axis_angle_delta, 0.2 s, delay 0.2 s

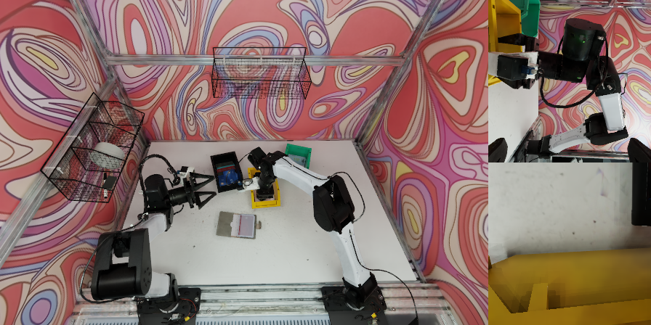R 393 -16 45, 13 13 -98, 99 9 14, 61. L 314 170 211, 34 -94 -4, 3 -3 100, 90. Camera -130 61 878, 64 -1 -77, -1 -100 0

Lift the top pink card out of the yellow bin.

right position: -0.2 -0.6 -1.2; rotation: -0.91 0.30 -0.28 2.0; gripper: 6.2
left position: 0.0 0.0 0.0; gripper: 9.1
